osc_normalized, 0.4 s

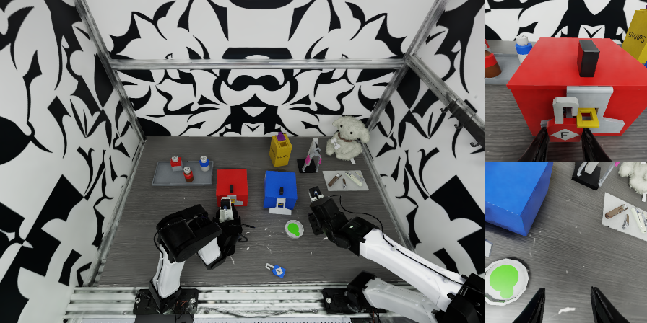R 257 -219 117, 67 -10 -74, 21 -92 32, 44. L 322 118 48, 97 1 -23, 2 -100 2, 31. Camera -128 72 892, 63 -1 -78, -1 -100 1

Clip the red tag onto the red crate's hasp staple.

[-0.001, -0.002, -0.002, 0.000, 0.000, 0.000, 0.03, 0.015, -0.046, 0.003, 0.000, 0.000, 0.000, 0.41]
